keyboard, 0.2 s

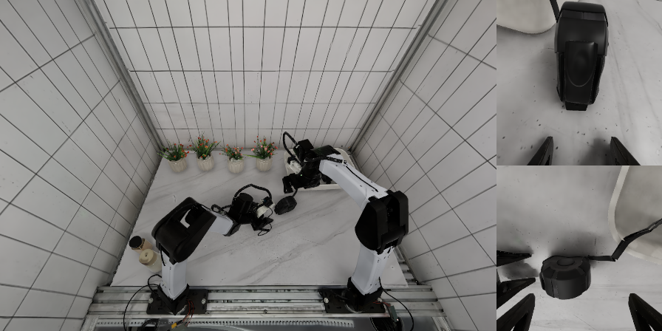R 205 668 435, -15 98 11, 94 11 32, 93. L 89 782 364, 78 55 30, 40 -6 -92, 51. Camera 796, 0 76 65, 100 0 0

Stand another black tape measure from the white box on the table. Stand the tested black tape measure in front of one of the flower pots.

R> d31 r9 w29 i6 e5 x5 L> d6 r26 w3 k2 j4 z29
